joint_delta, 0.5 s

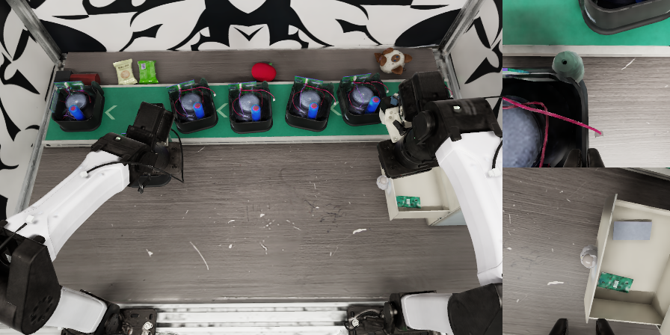R joints 5 84 82 -78 3 -7, 284 -292 201, 17 -4 -98, 19 -98 7, 17. L joints -22 92 64 -39 -9 -20, 353 191 106, 40 0 -91, 0 -100 0, 3. Camera -17 -20 881, 41 2 -91, -1 -100 -2

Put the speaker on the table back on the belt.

R500500500500500500501 L584605649500525591497
